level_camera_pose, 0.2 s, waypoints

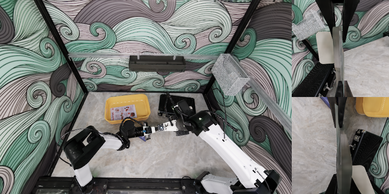R 167 612 336, -11 89 44, -16 -45 88, 14. L 83 662 342, 98 0 17, 15 46 -88, 0. Camera 852, 1 74 67, 100 -1 0
R542653334489589544484455588014 L521665336598500517515546412000

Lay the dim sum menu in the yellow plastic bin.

R542653334489589544484455588000 L520666336598502517515546412000
